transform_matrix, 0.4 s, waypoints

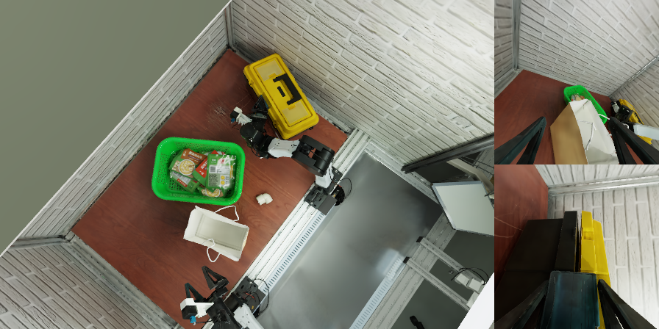R 431 -392 144, 50 -86 -13, 1 -14 99, 64. L 185 258 393, 95 -23 -21, -11 -87 47, 88. Camera 171 26 1443, 11 -14 -98, -78 -62 0
right matrix: 0.867 0.015 0.498 0.431 0.495 -0.140 -0.858 -0.392 0.057 0.990 -0.128 0.144; gripper: 0.064
left matrix: 0.290 -0.108 0.951 0.185 0.428 -0.874 -0.230 0.258 0.856 0.474 -0.207 0.393; gripper: 0.088

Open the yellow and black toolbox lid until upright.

right matrix: 0.845 -0.066 0.531 0.431 0.492 -0.294 -0.819 -0.394 0.210 0.954 -0.216 0.178; gripper: 0.060
